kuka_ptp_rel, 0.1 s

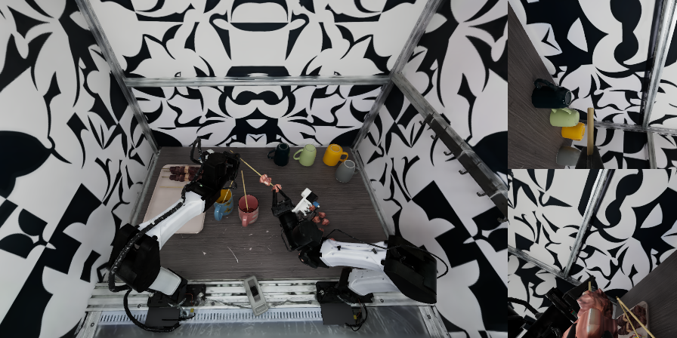R joints 60 75 27 61 42 54, 273 -53 282, 94 30 18, 29 -37 -88, 17. L joints -28 86 64 9 -7 -86, 436 88 280, 90 -36 -26, 20 -19 96, 3. Camera -128 41 909, 62 -2 -78, -2 -100 1

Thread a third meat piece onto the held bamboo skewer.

R: GRIP(13.8)
L: PTP_REL {A1 -0.81, A2 0.01, A3 -0.04, A4 0.05, A5 -0.03, A6 -0.01}
L: GRIP(0.0)
